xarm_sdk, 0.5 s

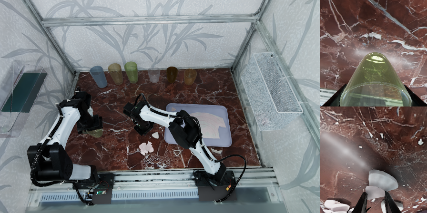R 258 45 25, -2 -4 -100, 70 -72 1, 26. L 236 309 122, 0 0 -100, 26 -97 0, 72. Camera -132 -36 963, 51 0 -86, -2 -100 -1
right.set_servo_cartesian([258.1, 44.7, 25.2, 179.1, 2.8, 44.1])
right.set_gripper_position(231)
left.set_servo_cartesian([235.7, 308.8, 122.4, 179.8, 0.2, 14.8])
left.set_gripper_position(644)

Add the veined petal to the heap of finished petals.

right.set_servo_cartesian([185.5, 42.2, 63.8, 179.8, 1.4, 56.7])
right.set_gripper_position(138)
left.set_servo_cartesian([228.6, 311.7, 121.5, 180.0, 0.6, 13.1])
left.set_gripper_position(465)
